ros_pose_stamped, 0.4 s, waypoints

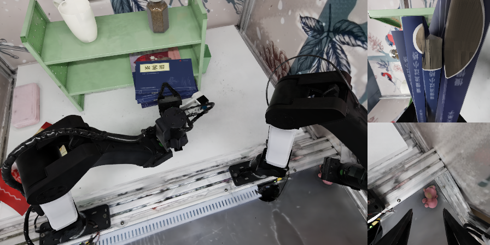R -86 -497 87, 27 -34 -90, -55 -82 14, 55. L 282 -61 204, 100 -9 -1, -1 1 -100, 28. Camera -126 7 714, 47 -15 -87, -29 -96 0
right_pose: {position: {x: -0.0860, y: -0.4970, z: 0.0873}, orientation: {x: 0.936, y: -0.271, z: 0.184, w: 0.129}}
right_gripper: {position: 0.0549}
left_pose: {position: {x: 0.2817, y: -0.0611, z: 0.2038}, orientation: {x: -0.479, y: 0.527, z: -0.516, w: 0.476}}
left_gripper: {position: 0.0285}

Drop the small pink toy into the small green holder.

right_pose: {position: {x: -0.0743, y: -0.5233, z: 0.0254}, orientation: {x: 0.948, y: -0.234, z: 0.174, w: 0.129}}
right_gripper: {position: 0.0541}
left_pose: {position: {x: 0.3935, y: -0.0734, z: 0.1991}, orientation: {x: -0.489, y: 0.546, z: -0.500, w: 0.462}}
left_gripper: {position: 0.0000}
